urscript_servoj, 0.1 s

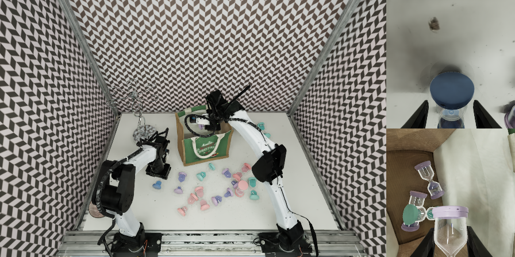R joints 30 137 145 -66 -5 -65, 487 4 182, 40 34 -85, 90 5 44, 35. L joints -14 98 61 -53 0 1, 279 235 29, -2 0 -100, -26 -97 0, 58. Camera -112 62 883, 63 1 -77, 0 -100 -1
servoj([0.5224, 2.3830, 2.5283, -1.1555, -0.0906, -1.1431]) # right
rq_move(159) # right
servoj([-0.2437, 1.7157, 1.0715, -0.9286, 0.0050, 0.0158]) # left
rq_move(96) # left

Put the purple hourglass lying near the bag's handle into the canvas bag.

servoj([0.5087, 2.4716, 2.5415, -1.1515, -0.1812, -1.1373]) # right
rq_move(205) # right
servoj([-0.2443, 1.7310, 1.0507, -0.8728, 0.0018, 0.0163]) # left
rq_move(95) # left
